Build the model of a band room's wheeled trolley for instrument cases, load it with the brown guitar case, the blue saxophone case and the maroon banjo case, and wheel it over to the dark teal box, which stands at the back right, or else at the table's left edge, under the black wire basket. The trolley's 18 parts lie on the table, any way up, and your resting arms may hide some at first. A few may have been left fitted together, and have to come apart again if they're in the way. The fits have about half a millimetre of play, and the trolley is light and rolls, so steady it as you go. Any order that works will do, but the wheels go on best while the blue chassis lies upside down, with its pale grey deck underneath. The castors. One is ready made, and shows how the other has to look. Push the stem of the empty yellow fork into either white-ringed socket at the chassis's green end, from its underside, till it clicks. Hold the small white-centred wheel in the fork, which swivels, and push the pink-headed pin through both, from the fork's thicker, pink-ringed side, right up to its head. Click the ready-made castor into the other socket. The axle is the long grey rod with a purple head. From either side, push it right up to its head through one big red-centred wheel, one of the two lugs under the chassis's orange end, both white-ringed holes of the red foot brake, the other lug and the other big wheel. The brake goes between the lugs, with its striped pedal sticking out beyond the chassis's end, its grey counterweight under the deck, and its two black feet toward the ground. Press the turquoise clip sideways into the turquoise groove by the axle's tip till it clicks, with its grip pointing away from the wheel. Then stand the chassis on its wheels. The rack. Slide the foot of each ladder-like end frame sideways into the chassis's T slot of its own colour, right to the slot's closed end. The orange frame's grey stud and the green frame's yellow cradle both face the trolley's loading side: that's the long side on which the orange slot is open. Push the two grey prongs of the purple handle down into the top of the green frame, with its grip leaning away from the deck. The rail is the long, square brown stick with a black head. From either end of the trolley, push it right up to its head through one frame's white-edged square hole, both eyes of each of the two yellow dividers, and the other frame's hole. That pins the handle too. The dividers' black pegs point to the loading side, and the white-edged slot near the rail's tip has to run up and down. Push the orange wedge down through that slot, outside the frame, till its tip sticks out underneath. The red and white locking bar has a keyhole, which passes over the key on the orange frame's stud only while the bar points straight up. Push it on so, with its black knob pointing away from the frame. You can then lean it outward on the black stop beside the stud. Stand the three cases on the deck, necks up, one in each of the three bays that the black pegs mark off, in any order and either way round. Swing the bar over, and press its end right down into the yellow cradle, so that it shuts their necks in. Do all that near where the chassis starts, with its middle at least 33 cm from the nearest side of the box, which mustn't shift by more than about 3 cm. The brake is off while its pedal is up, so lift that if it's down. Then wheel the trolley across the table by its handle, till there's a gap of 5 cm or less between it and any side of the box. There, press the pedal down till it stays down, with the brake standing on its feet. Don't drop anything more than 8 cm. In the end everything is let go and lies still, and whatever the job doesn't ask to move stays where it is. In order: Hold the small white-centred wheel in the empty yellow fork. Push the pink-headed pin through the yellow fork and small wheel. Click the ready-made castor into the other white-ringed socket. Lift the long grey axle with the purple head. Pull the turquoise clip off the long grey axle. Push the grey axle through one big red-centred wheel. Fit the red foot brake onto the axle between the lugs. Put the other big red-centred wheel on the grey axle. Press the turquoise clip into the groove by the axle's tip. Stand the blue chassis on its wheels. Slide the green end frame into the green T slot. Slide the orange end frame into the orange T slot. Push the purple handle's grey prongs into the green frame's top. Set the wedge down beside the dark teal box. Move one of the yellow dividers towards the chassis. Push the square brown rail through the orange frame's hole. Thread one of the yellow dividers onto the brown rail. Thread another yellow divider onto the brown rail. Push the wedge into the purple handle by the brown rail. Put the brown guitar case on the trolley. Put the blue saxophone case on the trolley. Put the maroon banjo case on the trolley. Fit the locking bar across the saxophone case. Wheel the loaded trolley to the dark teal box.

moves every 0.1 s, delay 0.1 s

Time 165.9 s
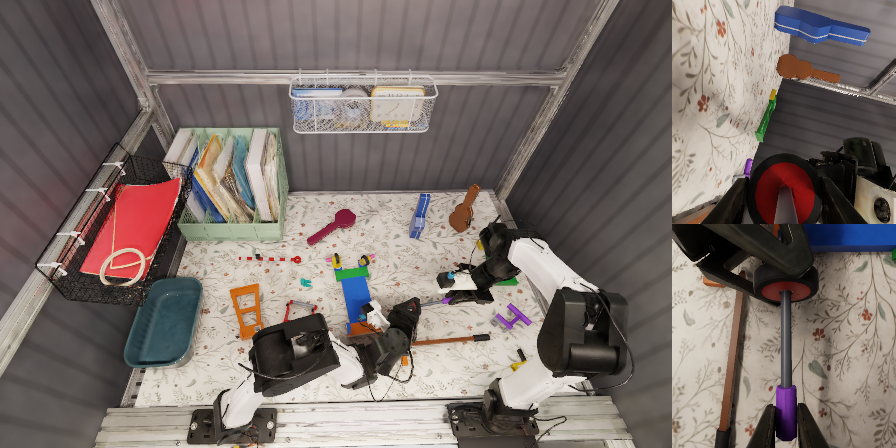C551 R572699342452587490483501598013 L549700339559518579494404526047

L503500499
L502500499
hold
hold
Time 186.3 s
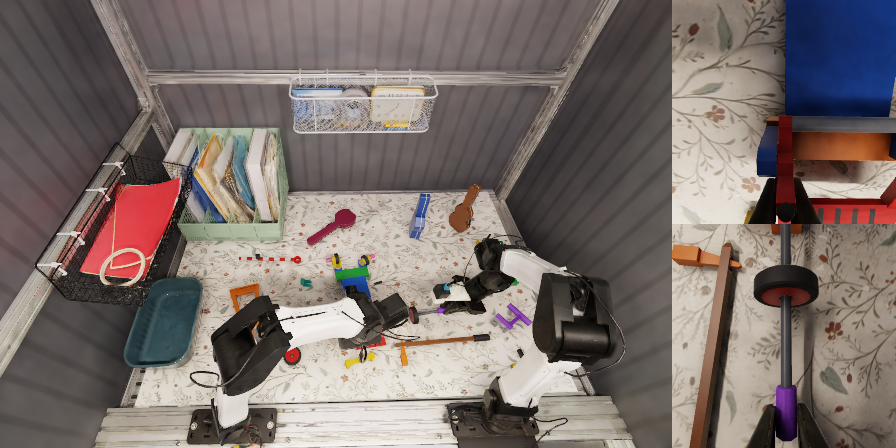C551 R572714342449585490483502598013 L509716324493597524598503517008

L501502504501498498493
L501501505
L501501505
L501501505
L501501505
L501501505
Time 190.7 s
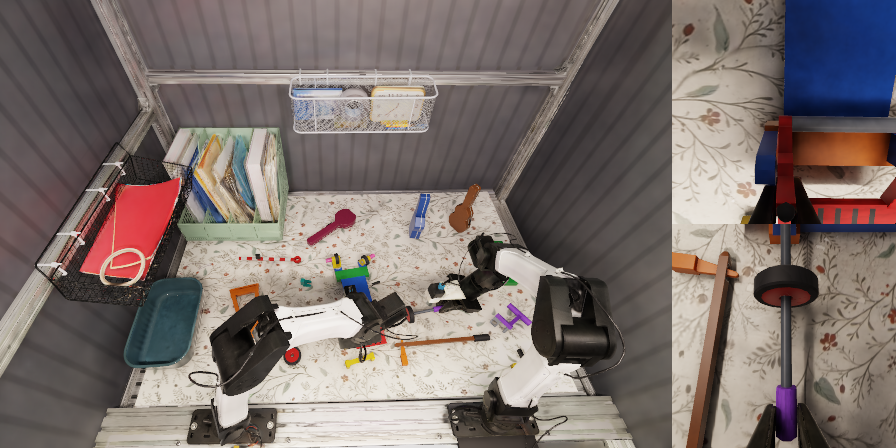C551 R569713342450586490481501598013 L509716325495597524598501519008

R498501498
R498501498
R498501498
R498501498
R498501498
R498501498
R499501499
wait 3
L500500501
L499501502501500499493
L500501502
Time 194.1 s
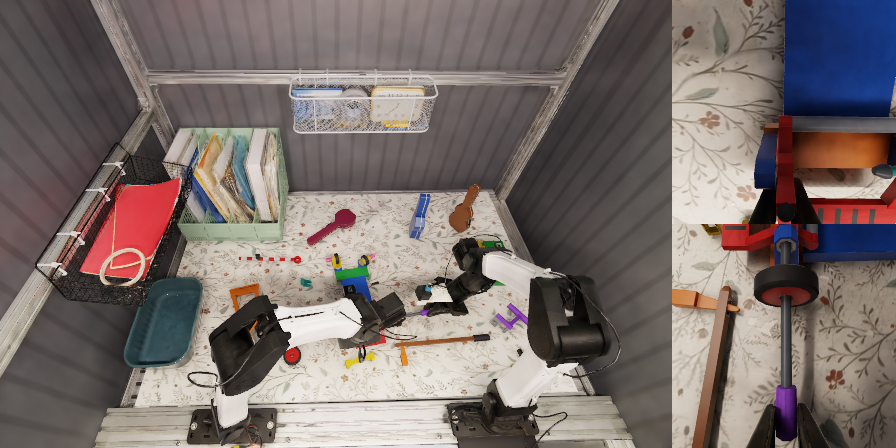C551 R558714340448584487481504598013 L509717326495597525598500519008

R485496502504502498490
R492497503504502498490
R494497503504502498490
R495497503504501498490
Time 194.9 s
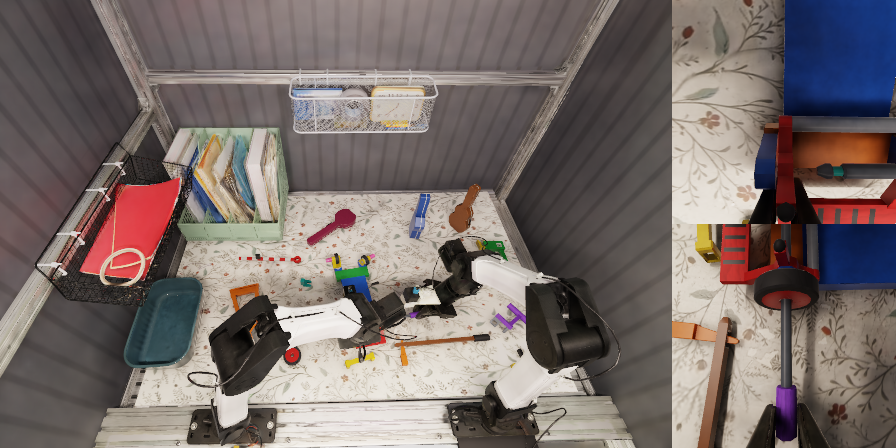C551 R552714338448584487482504598013 L509717326495597525598500519008

R497497501504499498490
R499497502503500498490
R500497502503500498490
R501497502503500498490
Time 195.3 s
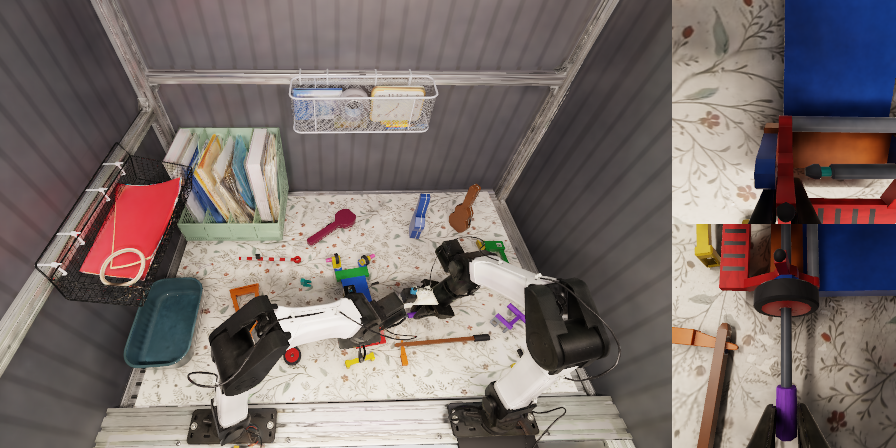C551 R551714338448584487482504598013 L509717326495597525598500519008

R501497502504500498490
R501497502504500498490
R501497502504500498490
R501497502503499498490
R501498502
hold
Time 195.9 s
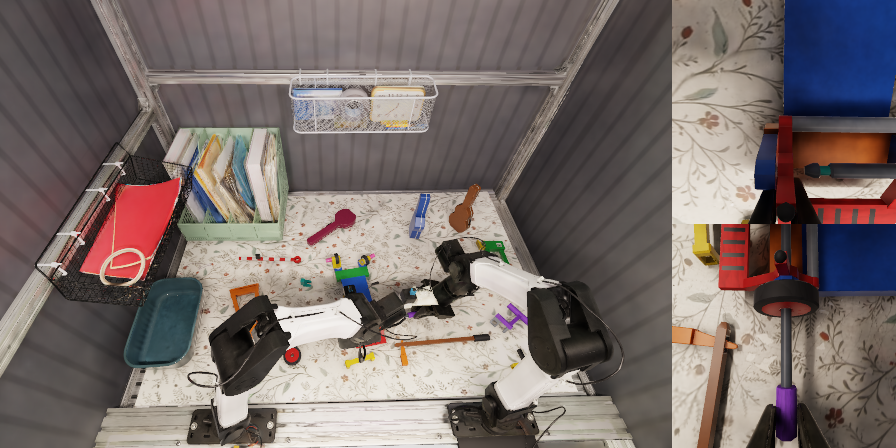C551 R551714338449586489481501598013 L509717326495597525598500519008

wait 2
R499499501500500500490
R497499501500501501490
R495500501
R494500500
R493500500
R493500500
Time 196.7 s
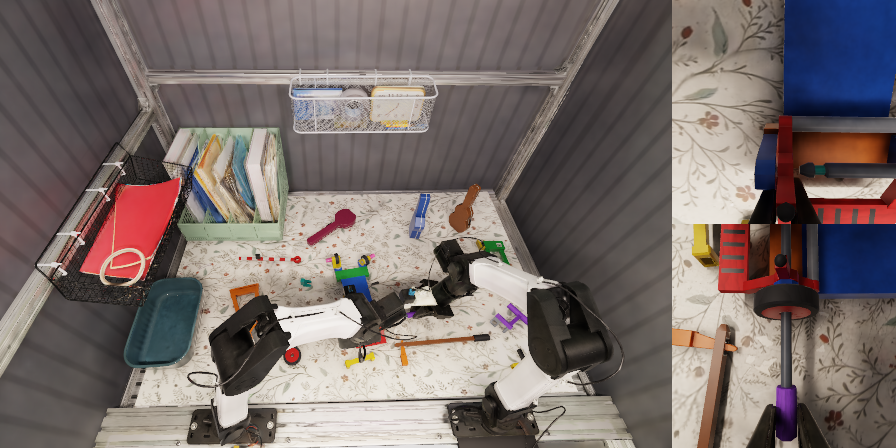C551 R550714338450586489481501598013 L509717326495597525598500519008

R492500499
R492500499
R494501499
R496501499
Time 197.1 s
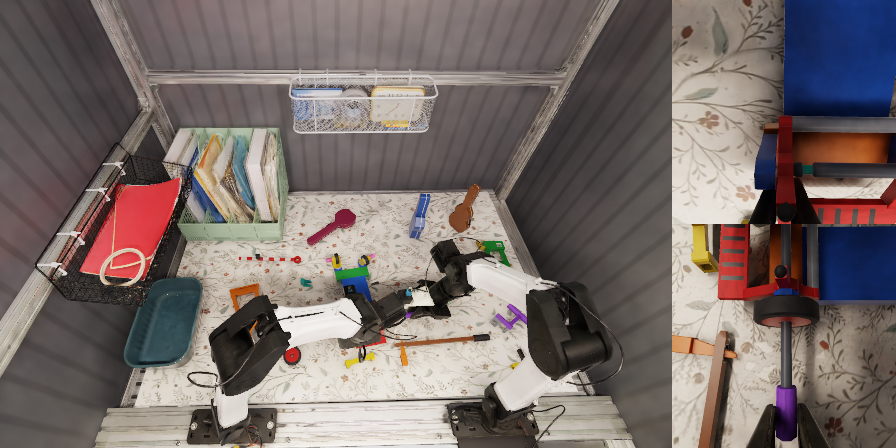C551 R548713338450586489481501598013 L509717326495597525598500519008

R497501500
R497501500
R497501500
R498501500
R498501500
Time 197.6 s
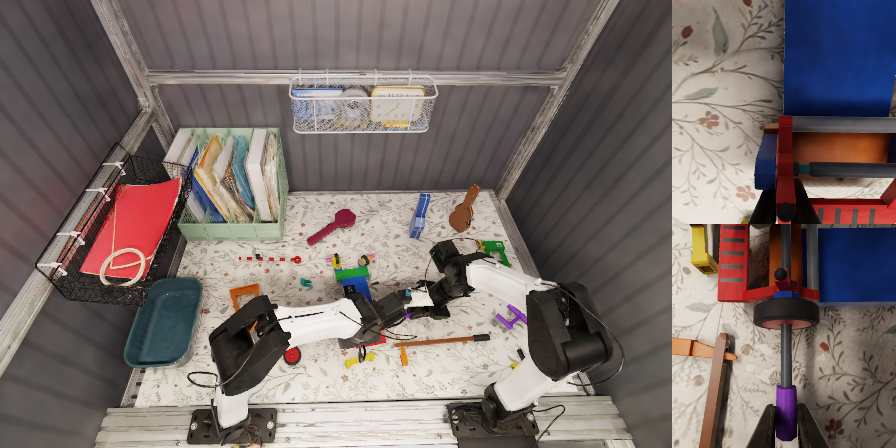C551 R548714338450586490481501598013 L509717326495597525598500519008

R498500500
hold
hold
hold
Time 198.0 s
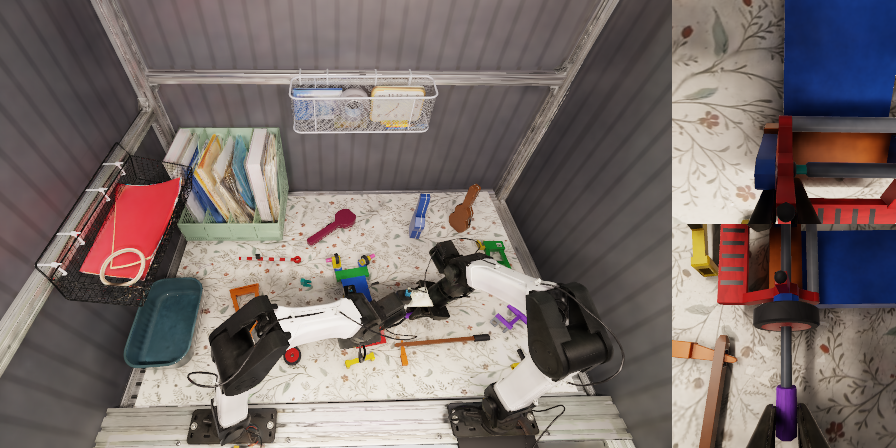C551 R547714338449585490482501598013 L509717326495597525598500519008

R500500501 L500500500500500500514
R501500501500499500490 L500500500500500500505
hold
L498500499
L498500499
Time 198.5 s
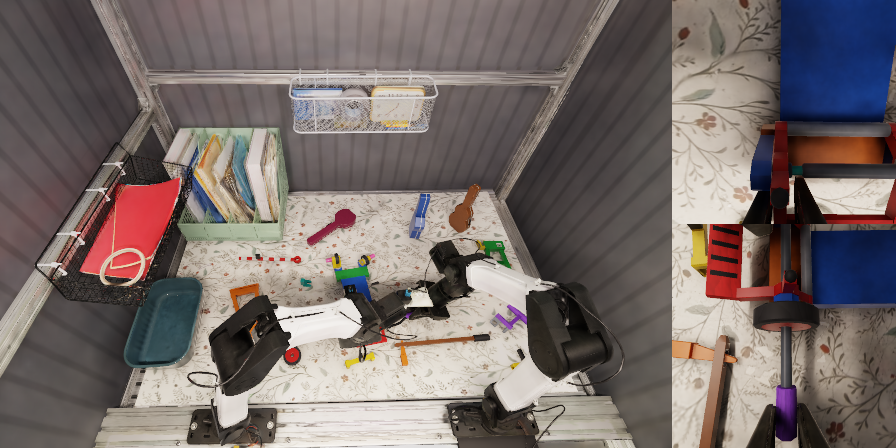C551 R547714338449585490482501598013 L510717326496597526598499519013

L498500499
R499500501 L498500499
R498500501500500501490 L498500499
R497499501 L498500499
R495499501 L498500499
R493499500 L498500499
R491500500 L498500499
R491500500
R491500499
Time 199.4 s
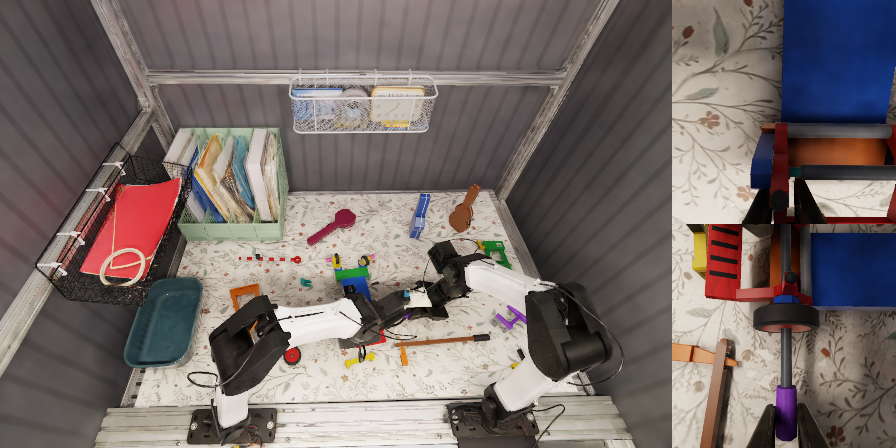C551 R546714337449585489481501598013 L509717326495597525598500519013

R493500500
R494500501
R495500501 L502500501
R496500501 L503500500
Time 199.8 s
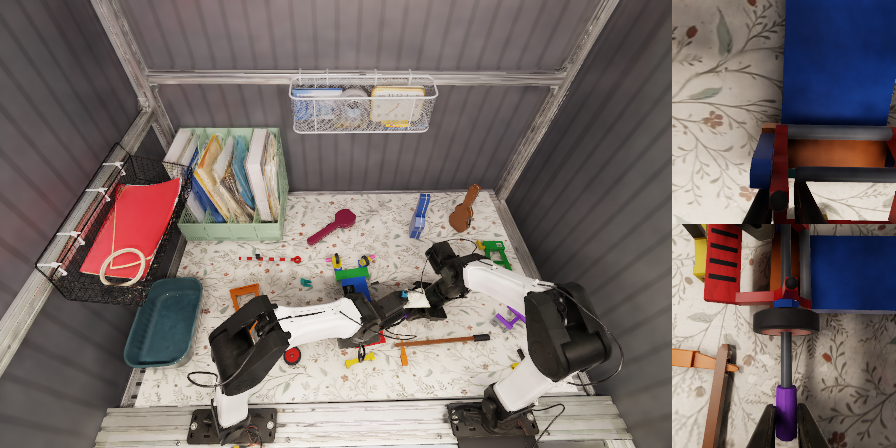C551 R545714337449585489481502598013 L508717326494597525598501519013

R496500502 L503500500
R496500502 L502500500
R496500502 L502500500
R497500501
R498500501 L502500500
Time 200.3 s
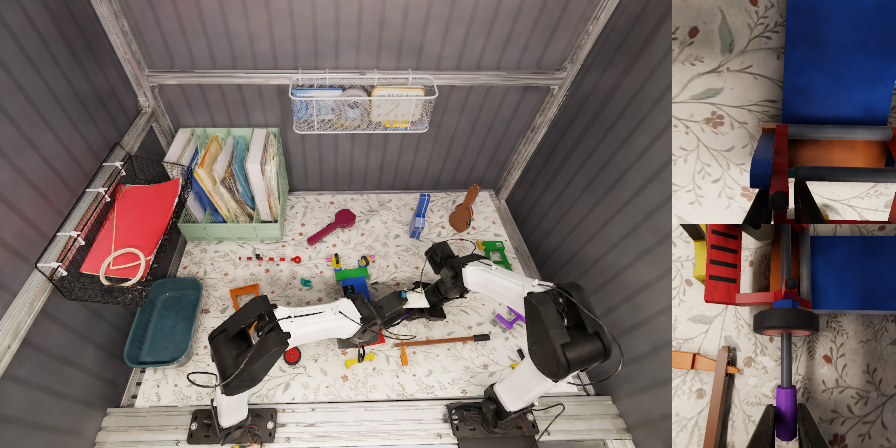C551 R545714337449585489482502598013 L508717326494597525598501519013

L502500500
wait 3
R501500500
R503500499501502501490
R503500498
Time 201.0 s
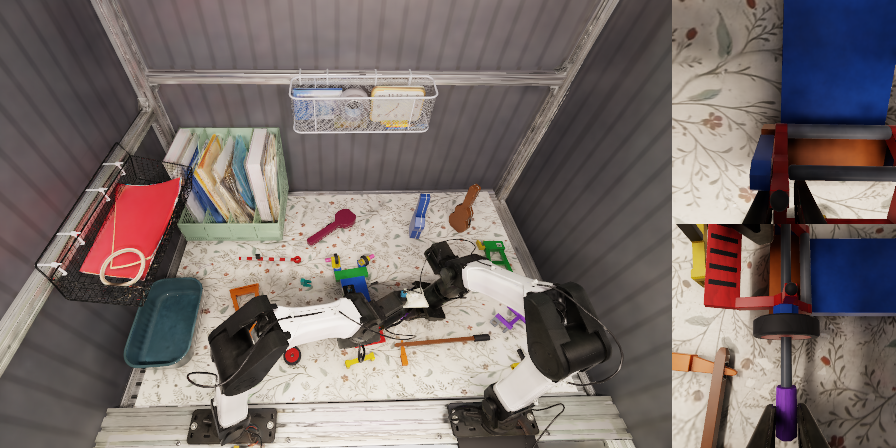C551 R544714337448585490482501598013 L509717326495597525598500519013

R504499499
R504499499
R504499499
R503499499
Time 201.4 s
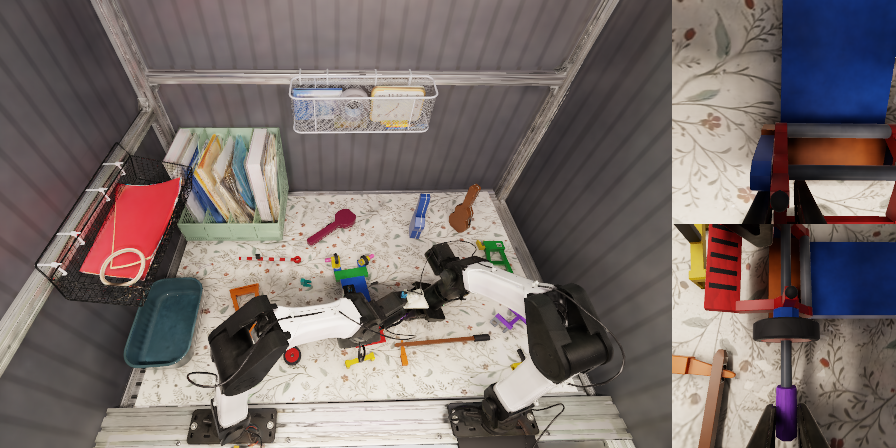C551 R544714337447585491482499598013 L509717326495597525598500519013

R501498499
R499498499
R497498499
R496498499
R494498498500500500490
R495498499
R496498499
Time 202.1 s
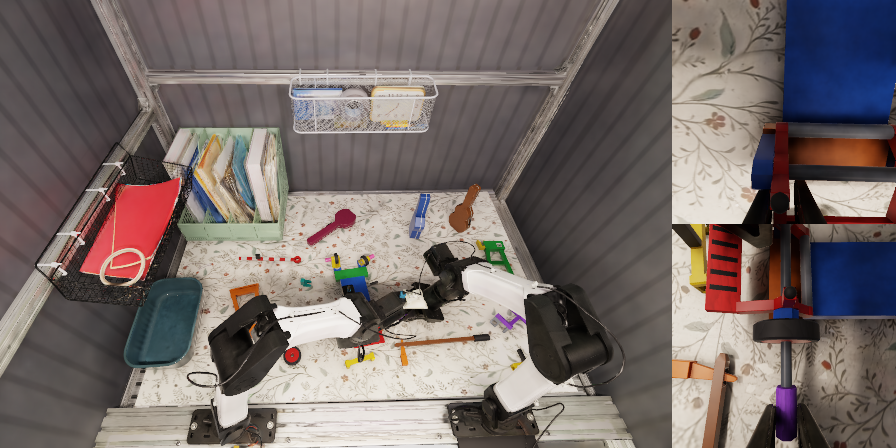C551 R543714337447585490483501599013 L508717326494597525598501519013

R497498499 L502500501
R497498499 L503500501
R497498499 L502500501
R497498499 L502500501
R498498499 L503500501
R498498500 L503500501
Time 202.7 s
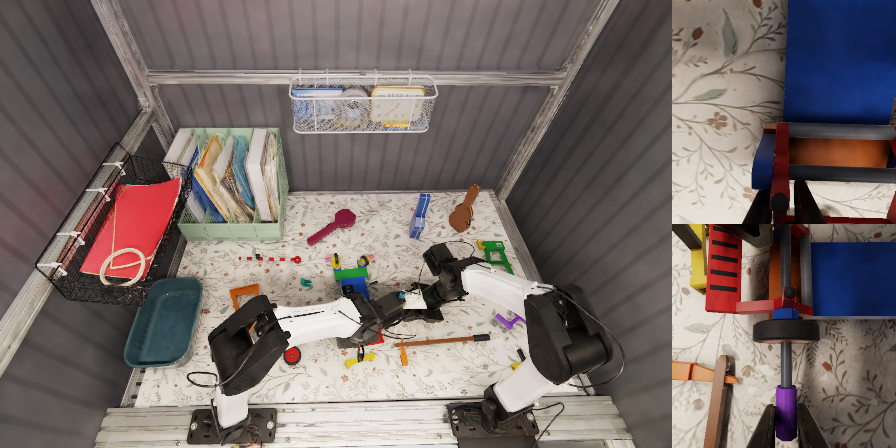C551 R543714336448585490483501599013 L507717326494597525598502519013

R498498500 L503500501
R499499500 L503500501
L503500501
L503500501
L503500501
L503500501
L503500501
L503500501
L503499501
L503499501500500499523
L503500501500500499523
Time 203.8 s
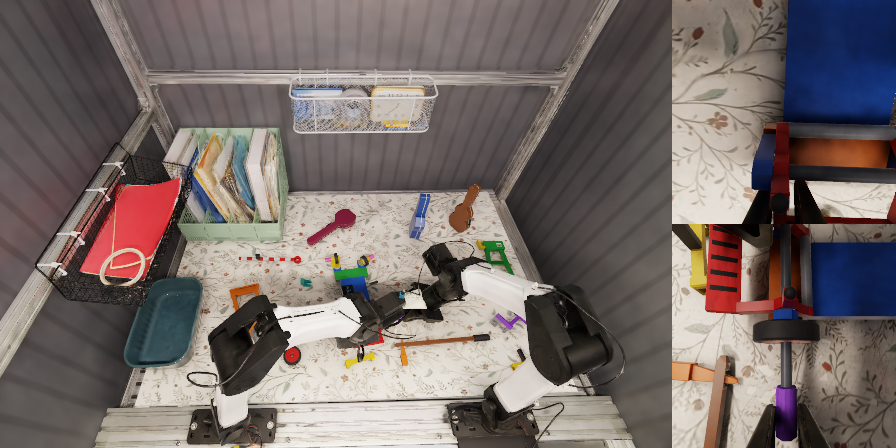C551 R543714336448585491483500599013 L508717326494597525598501519018

L499500500500500501513
R502499501 L492500498499500504500
R502499501 L491500498499500505500
R502499501 L491500498499500505500
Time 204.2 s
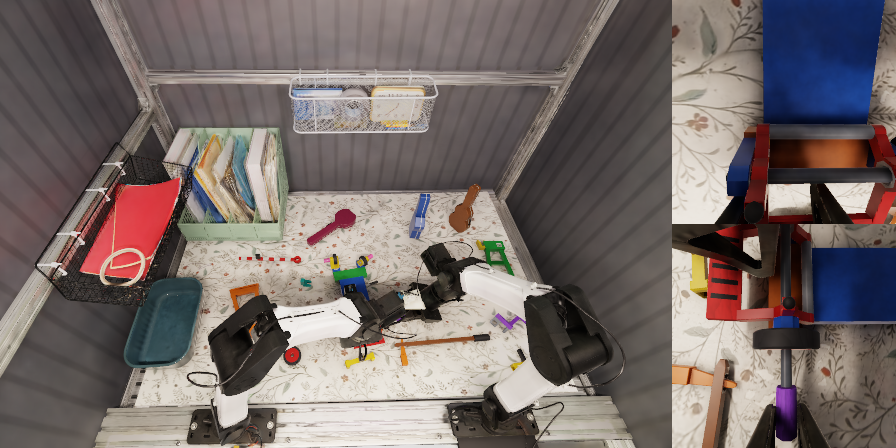C551 R542714336447585491482499598013 L511717327499597525598496519036

R502499501 L487494495498500507500
R502499501 L482488491497499509500
L479480486495500509535
L478473482494500509535
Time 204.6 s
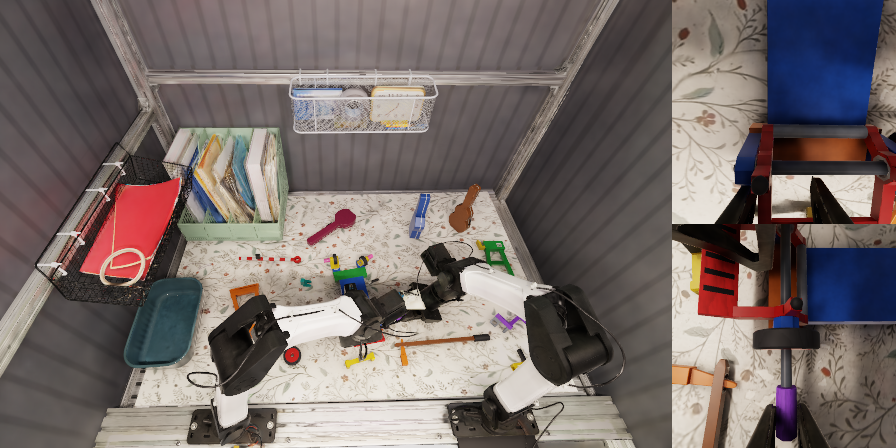C551 R542714336447585491482499598013 L510714325495597523598500519052

L474470478490501508518
L471470475487502507500
L463479474482502506500
L456488474478503507500
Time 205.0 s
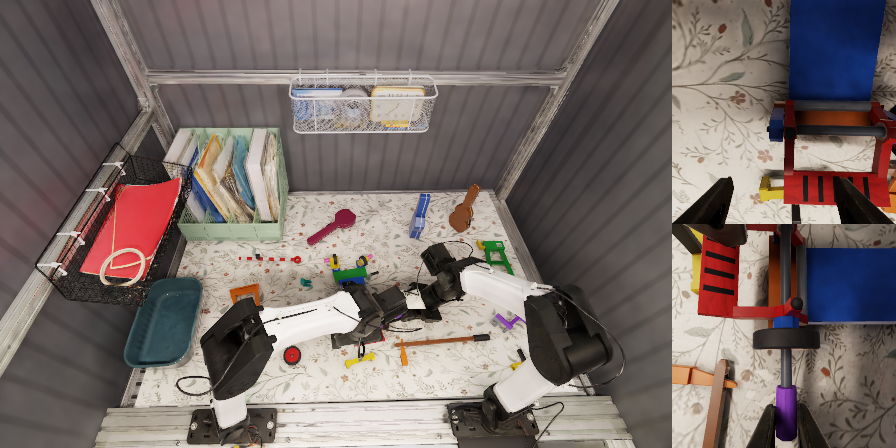C551 R542714336447585491482500598013 L506707321493598517598504517070

L450496478475502506500
L446502479473503505500
L445506476471503502500
L446506474470503499500
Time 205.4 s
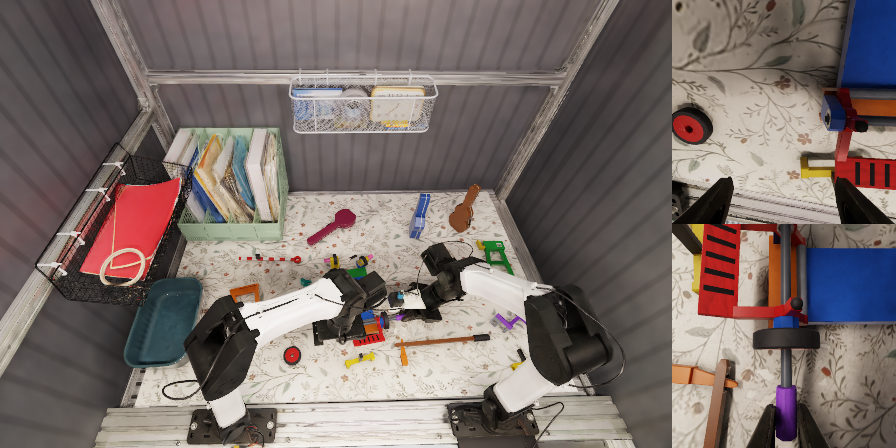C551 R542713336447584490482500598013 L492705319490599495598510517070

L451505476471502495500
L456505478472502493500
L461508483474501490500
L467509486477502489500
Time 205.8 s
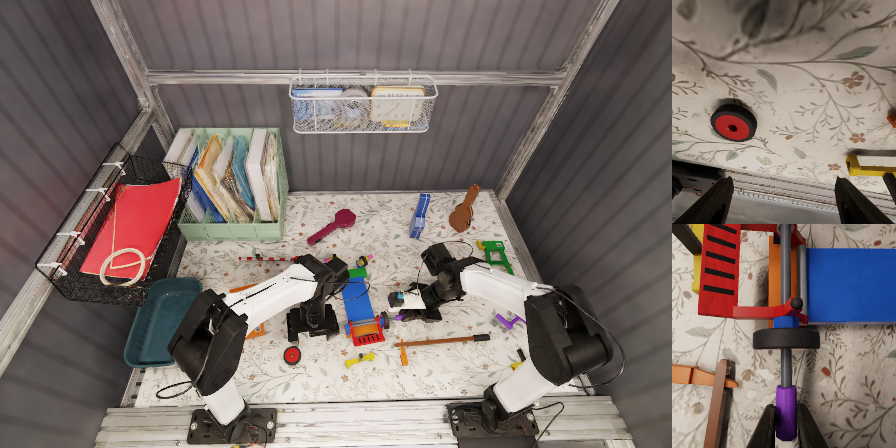C551 R542713336447584490482500598013 L480707319496597475598509518070

L474509487481502490500
L480509486483501493500
L483509485485500496500
L484509485486499497500
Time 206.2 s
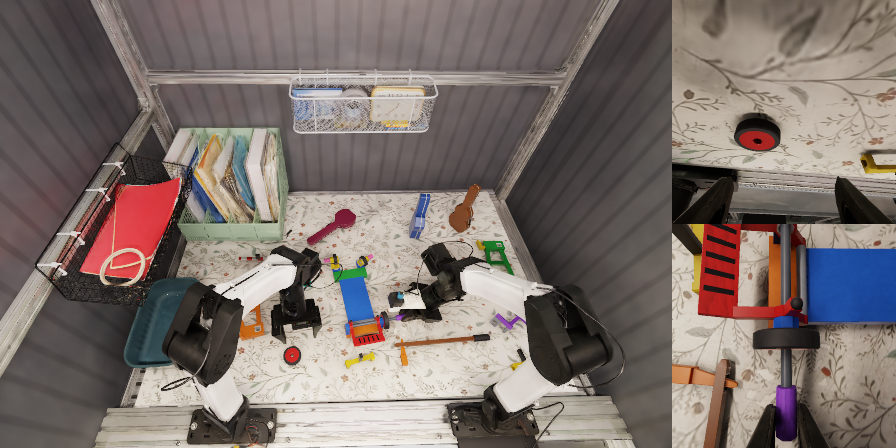C551 R542713336447584490482500598013 L472710321507593464598501519070

L485508485487498498500
L486507485487498499500
L488506485488498499500
L488506485488497499500
